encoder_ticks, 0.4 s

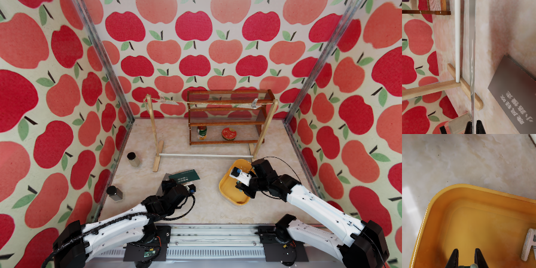R joints 34 58 38 -36 -17 -26, 190 -115 116, 28 55 -79, 90 -42 3, 16. L joints -56 46 19 -23 -49 48, 216 210 103, 86 7 -51, -51 -6 -86, 1. Camera -122 69 882, 64 0 -77, 0 -100 1
2434,2707,2477,1642,1854,1756,16,1412,2567,2259,1787,1496,2590,1

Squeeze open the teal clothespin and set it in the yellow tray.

2427,2730,2405,1747,1840,1773,10,1388,2660,2214,1872,1410,2503,0
